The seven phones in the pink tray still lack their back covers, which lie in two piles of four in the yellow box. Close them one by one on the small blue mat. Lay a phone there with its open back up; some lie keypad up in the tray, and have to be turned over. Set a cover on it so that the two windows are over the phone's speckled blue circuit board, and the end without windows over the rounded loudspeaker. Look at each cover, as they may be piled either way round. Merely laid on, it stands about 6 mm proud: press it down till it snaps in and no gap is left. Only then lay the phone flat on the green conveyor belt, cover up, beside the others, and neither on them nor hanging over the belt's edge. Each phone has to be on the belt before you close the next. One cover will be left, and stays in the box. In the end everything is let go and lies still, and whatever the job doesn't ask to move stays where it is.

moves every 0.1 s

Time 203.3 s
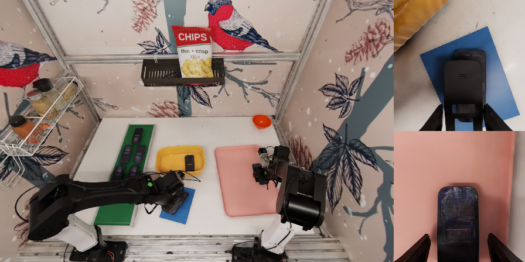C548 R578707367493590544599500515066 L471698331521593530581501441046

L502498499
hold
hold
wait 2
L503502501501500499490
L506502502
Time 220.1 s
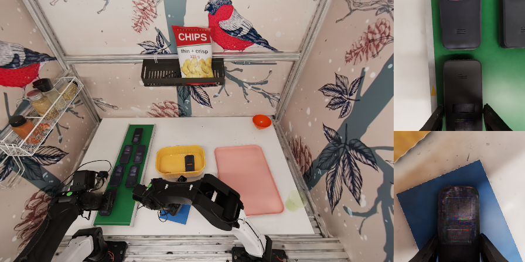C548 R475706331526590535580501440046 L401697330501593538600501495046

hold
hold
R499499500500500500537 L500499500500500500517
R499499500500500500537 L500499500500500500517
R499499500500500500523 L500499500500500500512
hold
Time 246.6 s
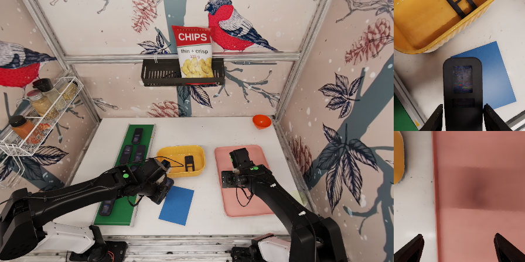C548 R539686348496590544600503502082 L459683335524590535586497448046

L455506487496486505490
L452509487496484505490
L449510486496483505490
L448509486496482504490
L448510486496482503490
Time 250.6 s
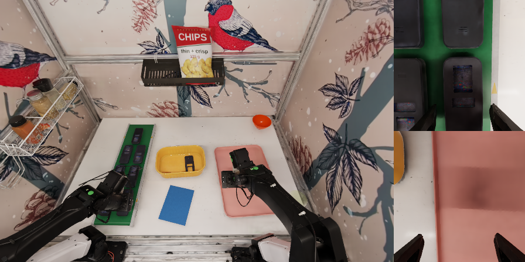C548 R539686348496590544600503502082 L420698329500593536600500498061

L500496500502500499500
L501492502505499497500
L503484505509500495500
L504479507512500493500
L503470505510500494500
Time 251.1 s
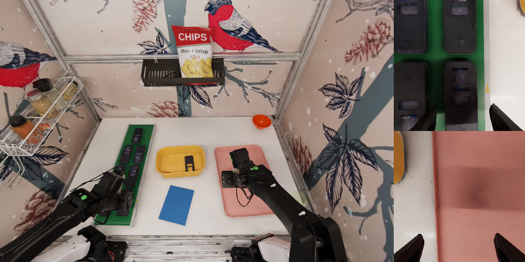C548 R539686348496590544600503502082 L420693330505589545600495497061

L502463504507500496500
L502462503504500497500
L502465503
L501479500
L500489499
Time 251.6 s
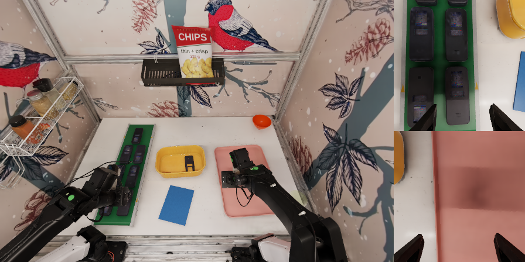C548 R539686348496590544600503502082 L421682331508587549600492497061

L501494500
L502494502
L502493503
L502492504
L503493504
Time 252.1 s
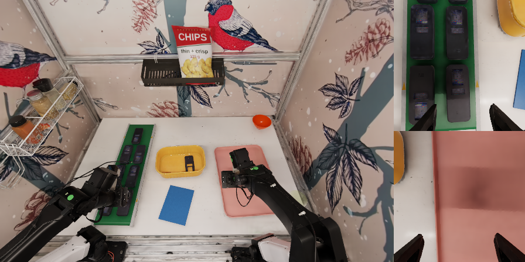C548 R539686348496590544600503502082 L421681330508587549600492497061

L502495503
L501498502
hold
hold
hold
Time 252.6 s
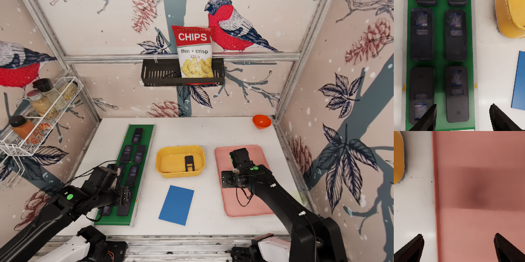C548 R539686348496590544600503502082 L421681330508587549600492497061

hold
hold
hold
hold
hold
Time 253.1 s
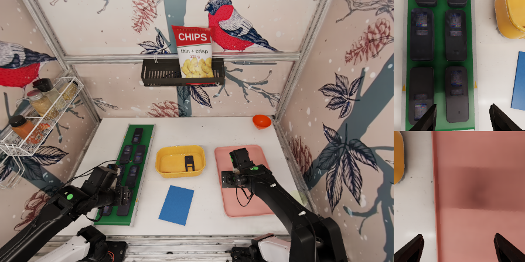C548 R539686348496590544600503502082 L421680331508587549600492497061

hold
hold
hold
hold
hold
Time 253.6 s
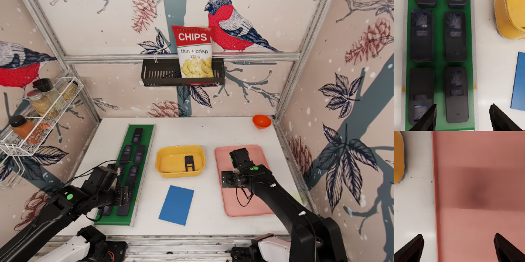C548 R539686348496590544600503502082 L421680331509586550600492497061

done
